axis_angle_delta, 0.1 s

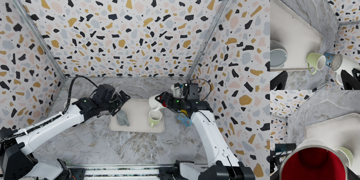R 329 -222 227, 55 55 -63, -5 -73 -69, 83. L 324 -6 217, 51 -56 -65, 29 -60 74, 94. Camera -59 -55 792, 64 -2 -77, -1 -100 2

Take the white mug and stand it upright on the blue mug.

right position: -1.6 -2.6 -1.5; rotation: -0.87 0.42 0.24 9.8; gripper: 4.3
left position: -0.5 1.7 -3.6; rotation: 0.93 0.35 0.11 14.1; gripper: 9.5
